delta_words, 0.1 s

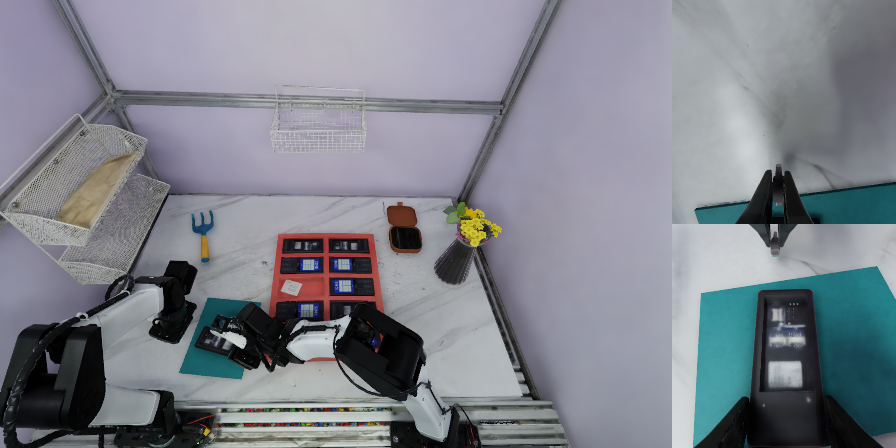R -229 840 294, -67 72 17, 25 1 97, 55. L -395 828 326, -28 96 3, 23 3 97, 9. Camera 862, 3 76 65, 100 -3 0

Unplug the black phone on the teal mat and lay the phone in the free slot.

R up 10 tipaway 0 close 15 L right 1 up 7 away 4 tipaway 1 tipright 1 close 9
